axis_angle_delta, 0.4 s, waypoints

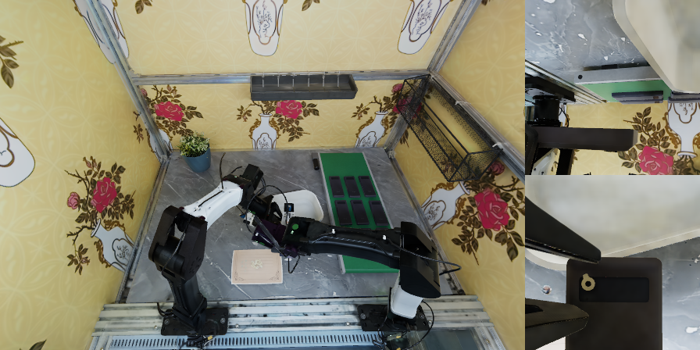R 216 10 130, 49 -5 -87, -8 -100 1, 47. L 267 28 153, -22 -73 -65, 96 -28 -1, 19. Camera -119 85 871, 64 0 -77, -2 -100 -2

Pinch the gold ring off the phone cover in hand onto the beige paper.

right gripper: 0.3
left position: -0.2 -0.4 -0.5; rotation: -0.53 0.84 -0.10 0.4; gripper: 2.0
